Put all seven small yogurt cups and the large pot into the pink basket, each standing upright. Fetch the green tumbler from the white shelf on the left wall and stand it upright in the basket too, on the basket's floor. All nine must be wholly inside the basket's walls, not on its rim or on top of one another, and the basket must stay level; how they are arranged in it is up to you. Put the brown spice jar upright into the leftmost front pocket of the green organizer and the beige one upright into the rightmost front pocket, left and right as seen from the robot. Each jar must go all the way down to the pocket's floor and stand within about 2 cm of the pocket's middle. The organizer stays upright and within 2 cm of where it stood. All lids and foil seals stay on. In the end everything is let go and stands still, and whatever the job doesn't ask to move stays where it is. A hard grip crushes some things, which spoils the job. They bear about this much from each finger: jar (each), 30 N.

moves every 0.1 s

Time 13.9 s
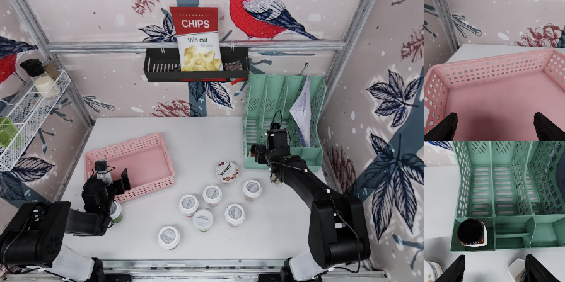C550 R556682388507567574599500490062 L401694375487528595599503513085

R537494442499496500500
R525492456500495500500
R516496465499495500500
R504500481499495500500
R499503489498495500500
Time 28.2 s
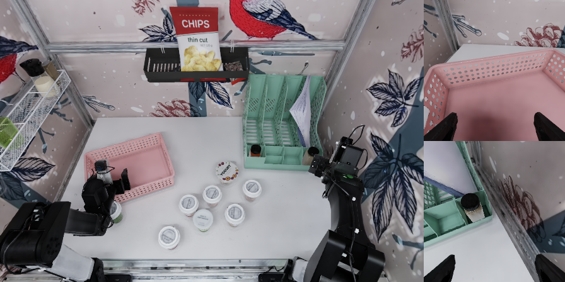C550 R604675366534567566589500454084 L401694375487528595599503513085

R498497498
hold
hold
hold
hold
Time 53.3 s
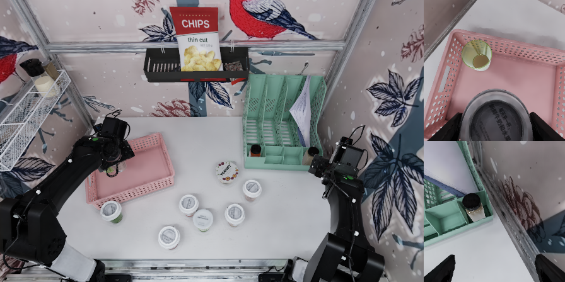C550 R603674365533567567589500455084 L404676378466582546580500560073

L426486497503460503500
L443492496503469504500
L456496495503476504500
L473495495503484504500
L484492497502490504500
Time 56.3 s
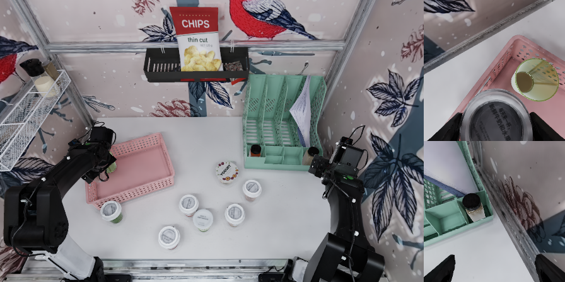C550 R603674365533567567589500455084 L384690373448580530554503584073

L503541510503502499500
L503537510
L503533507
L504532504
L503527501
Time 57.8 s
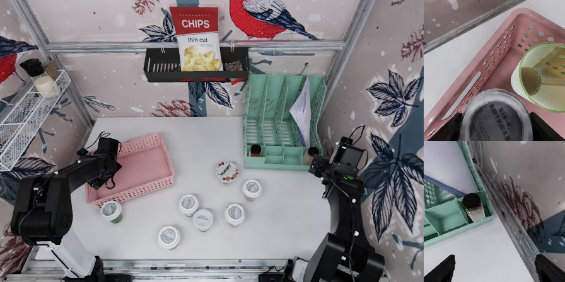C550 R603674365533567567589500455084 L385703375449580533555501584073

hold
L500499500500500500514
L500499500500500501507
hold
hold
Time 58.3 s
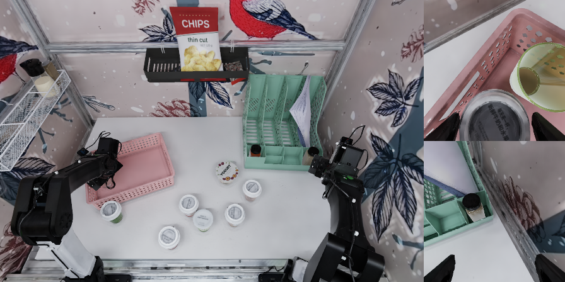C550 R603674365533567567589500455084 L385703376449580533555500584080

hold
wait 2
L499489499
L499478499
L501463499
L502451499
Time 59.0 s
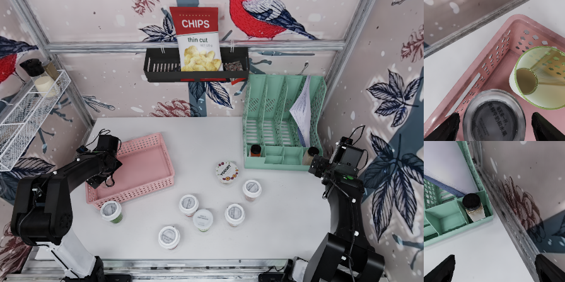C550 R603674365533567567589500455084 L385699376449580532555502583080

L511457494500509500506
L518470489498517501506
L533486482495530501500
L546496479492540501500
L555499479492547501500
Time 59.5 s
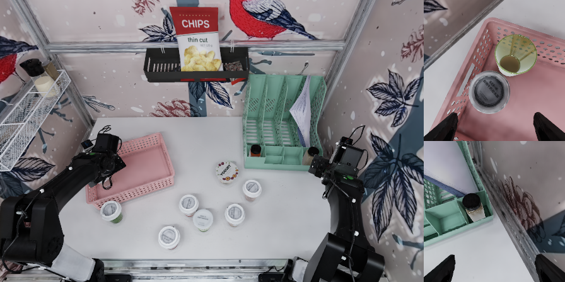C550 R603674365533567567589500455084 L393690372456580541572505569084

L559495484494551500500
L560494485495552500500
L561495485495553500500
L562496483494554500500
L563496482494554500500
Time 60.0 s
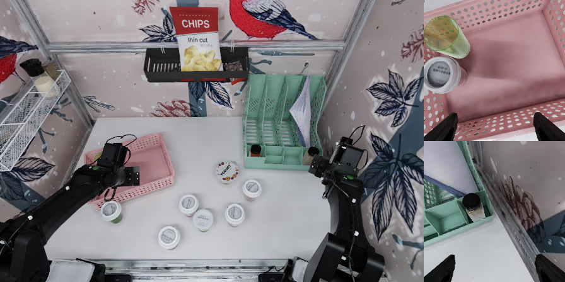C550 R603674365533567567589500455084 L417688365487584553599512505084

L563497479493554500500
L562498476493554500500
L562497474492554500500
L562493475493554499500
L564490477494554498500
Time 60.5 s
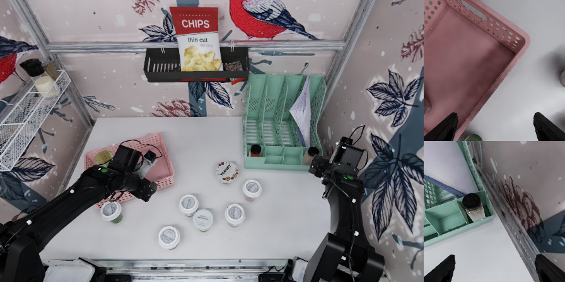C550 R603674365533567567589500455084 L439688357516589543581513443084

L564493476493554498500
L562496473491554499500
L561496471491554499500
L557495472491551498500
L552495472491548498500
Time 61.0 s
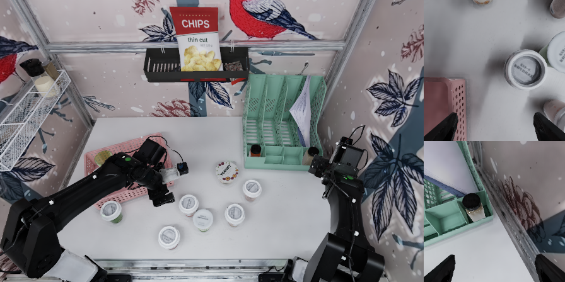C550 R603674365533567567589500455084 L461687351532592520535508407084

L540496475492538498500
L530496477492530498500
L517497482493519497500
L510496487494511496500
L506497490495506496500
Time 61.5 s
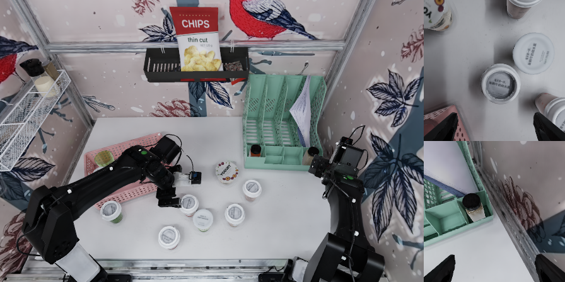C550 R603674365533567567589500455084 L471687346534594504500504400084

L506496492496503496500
L506496493496502496500
L506496494496502496500
L506496495497502496500
L505497497498501497500
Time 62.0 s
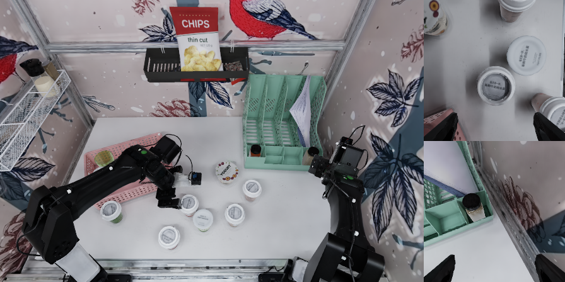C550 R603674365533567567589500455084 L472686344537593500498501400084

L503499498
hold
hold
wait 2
L503508501
L506516502
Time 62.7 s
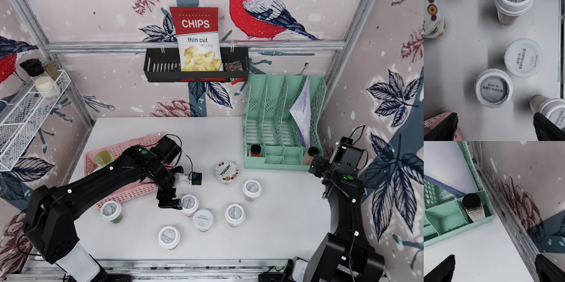C550 R603674365533567567589500455084 L473686344538592499497500400084

L510526503
L512535502
L510534502
L508529503
L505523505
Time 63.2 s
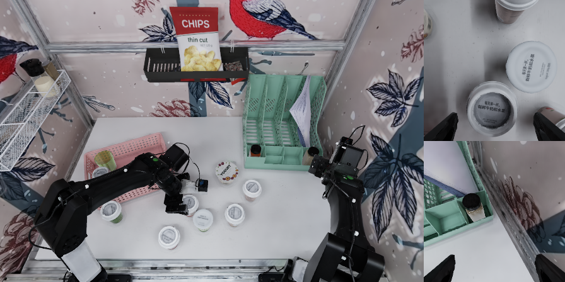C550 R603674365533567567589500455084 L477697344538593497496499400084

L503522505
L502523503
L502523502
L500517502
L499511502
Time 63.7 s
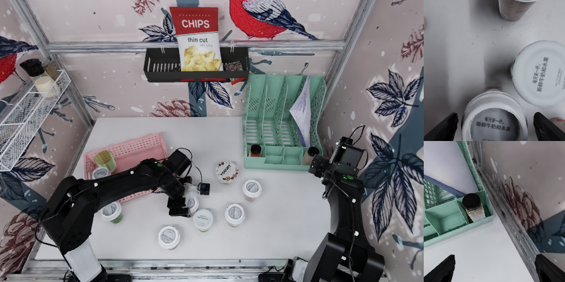C550 R603674365533567567589500455084 L479703344539592498496499400084

L498507502
L497506501
L496507500
L496507499
L496506500
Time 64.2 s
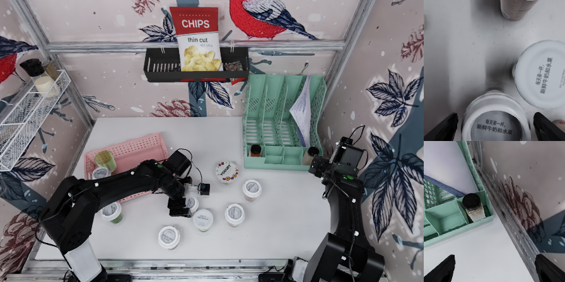C550 R603674365533567567589500455084 L478704344539592499497500400084

L497503501
hold
hold
hold
hold
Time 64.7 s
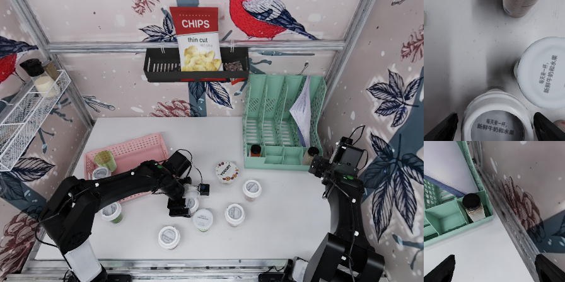C550 R603674365533567567589500455084 L478704344538593500497501400084

hold
L500500499499500500495
L500500499499500500495
L500500499499500500494
L500500499499500500494
L500500499499500500494
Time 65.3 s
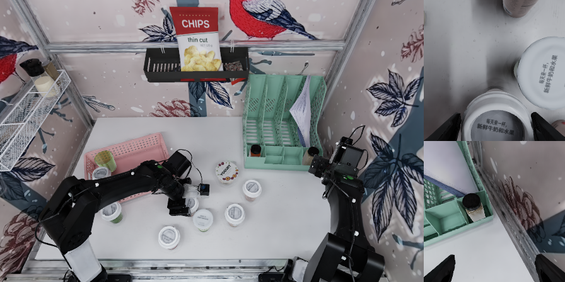C550 R603674365533567567589500455084 L478705344538593500497501400077

L500500499499500500494
L500500499500500500494
L500500500500500500494
L500500500500500500494
L500500500500500500495
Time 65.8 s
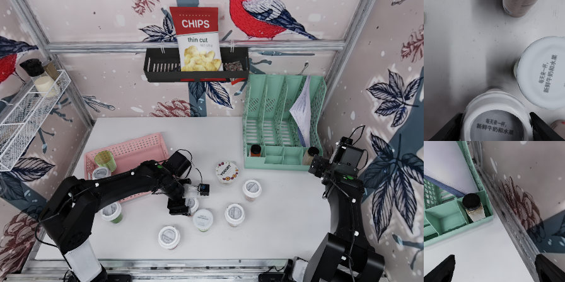C550 R603674365533567567589500455084 L478705344538593500497501400071

L500500500500500500495
L500500500500500500507
hold
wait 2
L500489500
L500478500
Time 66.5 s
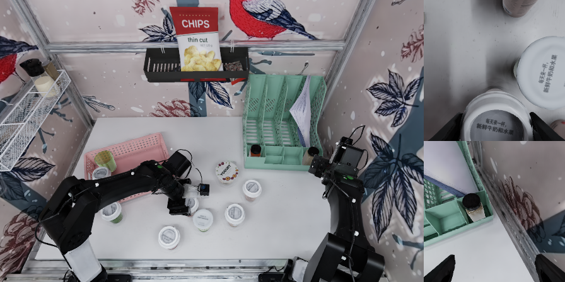C550 R603674365533567567589500455084 L478704344537593499497500400071

L498456501
L497436503
L489428505503500497500
L479427503503501498500
L471443501501494498500
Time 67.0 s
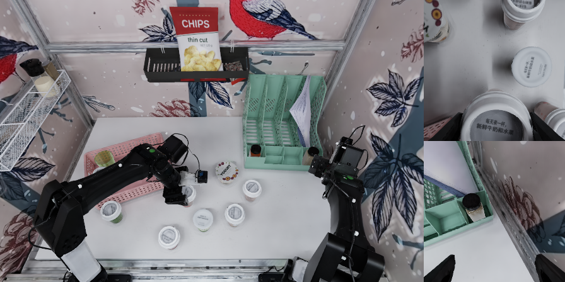C550 R603674365533567567589500455084 L475686347537593500500500400071

L472457498500488499500
L468467498500476499500
L463469502501466498500
L451473509502457499500
L443478512503451499500
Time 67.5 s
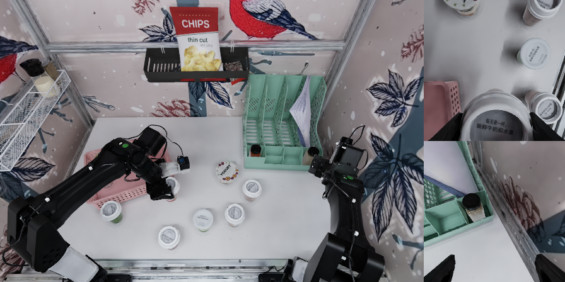C550 R603674365533567567589500455084 L461676348535593510534498406071

L437485515503449500500
L434489516503448500500
L433490520504448500500
L433490521505448500500
L433490521506448500500
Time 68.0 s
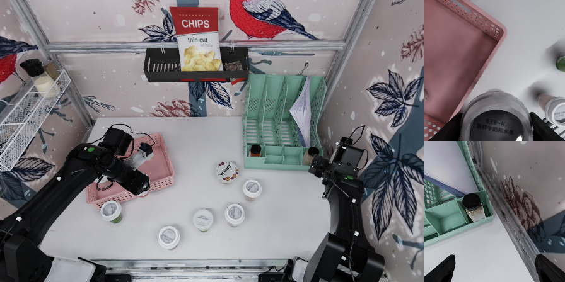C550 R603674365533567567589500455084 L434676352519595526584497446071

L432489520507449501500
L432489519507449501500
L431489519508449502500
L435489518508452502500
L439489517507455503500
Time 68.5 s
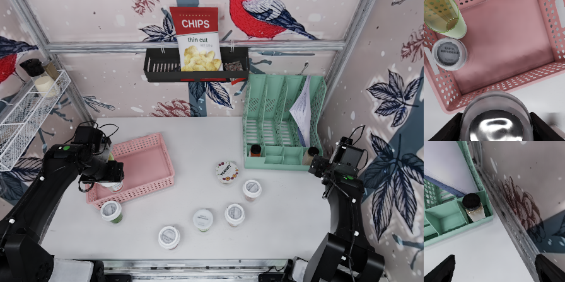C550 R603674365533567567589500455084 L409676356499595532600499507071

L451494516506464503500
L461499516506472503500
L475496514507482503500
L484492512507490503500
L490491509507495504500
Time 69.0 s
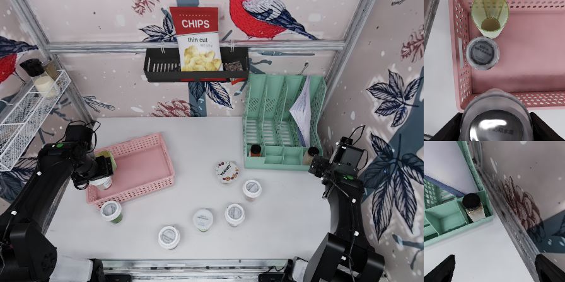C550 R603674365533567567589500455084 L399677359490595531594499534071

L491492508506497504500
L492492507505497504500
L492493506505497504500
L493493505504498503500
L495494504504499502500
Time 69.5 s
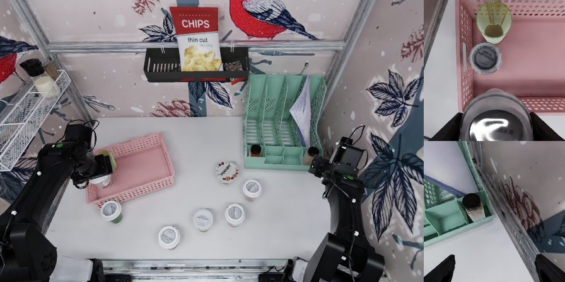C550 R603674365533567567589500455084 L397677360487593533593500536071

L497495502
L499496501
L500496500
L501497499
L501498499
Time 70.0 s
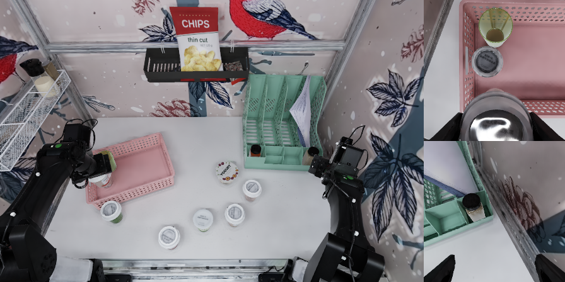C550 R603674365533567567589500455084 L397676361486592535593500537071

hold
hold
hold
L501512500
L502523501
L503542501
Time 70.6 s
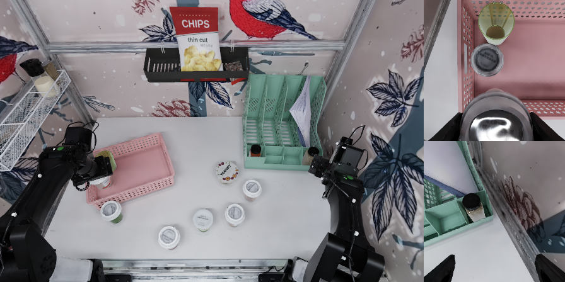C550 R603674365533567567589500455084 L397678360486593535593500537071

L503553504
L503552507
L502546512504501500500
L502533515505501500500
L502527515504501500500
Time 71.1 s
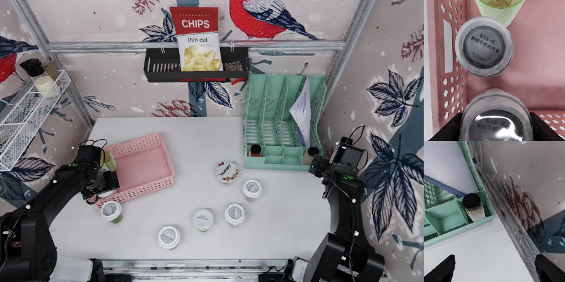C550 R603674365533567567589500455084 L397698358486593533593501537071

L502521511
L502521508
L503517505
L503512504
L503508504
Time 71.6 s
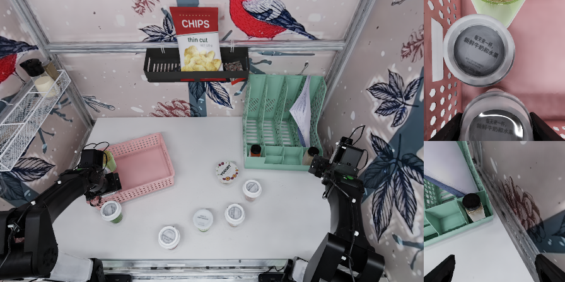C550 R603674365533567567589500455084 L397703360486592536593500537071

L503507503
L503508501
L503508500
L502507500
L501504499
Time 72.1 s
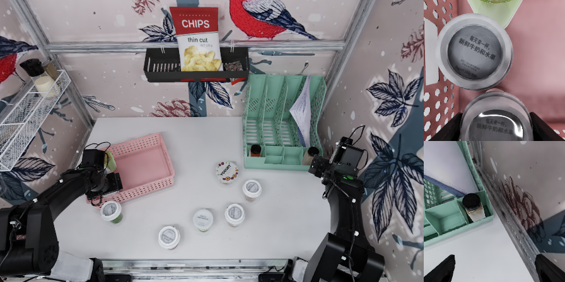C550 R603674365533567567589500455084 L397704361486592536593500536071

L501502499
L501502499
L501502499
L501502499
L501502499
L501502499
L501502499
L501502499
L501502499
L500502499
L500502499
L501502499
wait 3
L500501499499500500514
L500501499499500500508
hold
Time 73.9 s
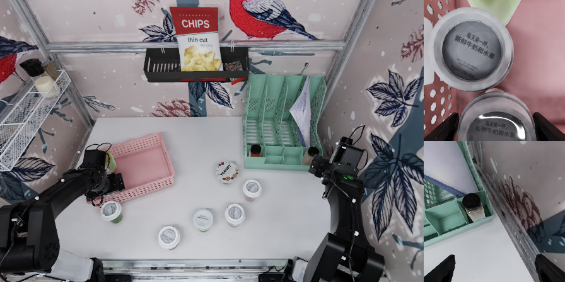C550 R603674365533567567589500455084 L397705361486593535593500536081

L500497500
L500495500
L499495500
L499495500
L499484500
L499474501
L500457502
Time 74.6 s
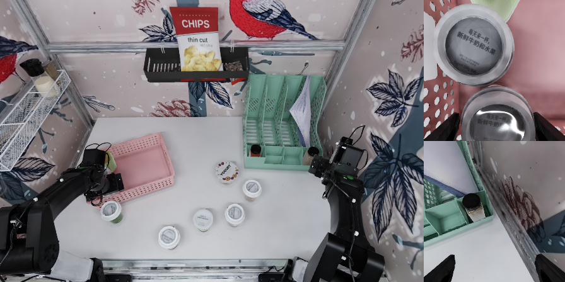C550 R603674365533567567589500455084 L398703360486593533593501536080

L501446504
L515455502504504500506
L528470499505508499506
L549489498508515498500
L562498503512519497500
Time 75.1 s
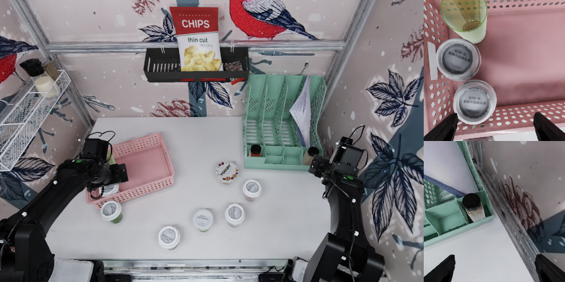C550 R603674365533567567589500455084 L408689362492590542597497525084

L574502507516522496500
L579500514520523495500
L582495520524523493500
L583491524526523492500
L583489526527523492500
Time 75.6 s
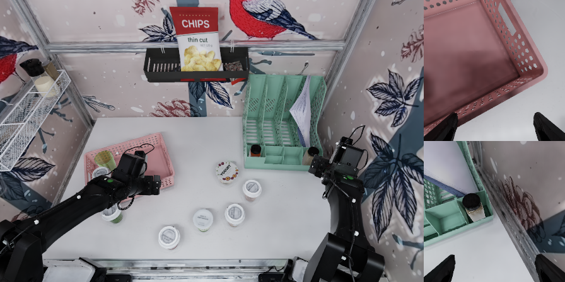C550 R603674365533567567589500455084 L442693362515581557599490487084

L585490527526523492500
L585493526526523493500
L586492525527524493500
L586489524528524493500
L588486523528525492500
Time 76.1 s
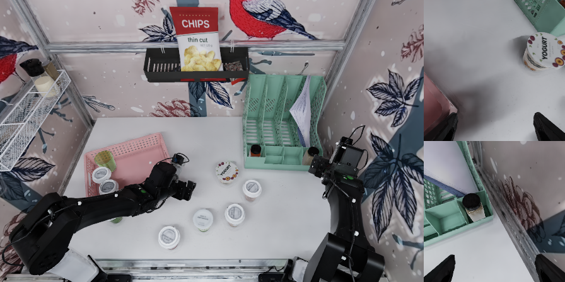C550 R603674365533567567589500455084 L475697366541565564588491453084

L585481523527524491500
L583474524527524489500
L568472520524520490500
L554475515520516491500
L533479510515510493500
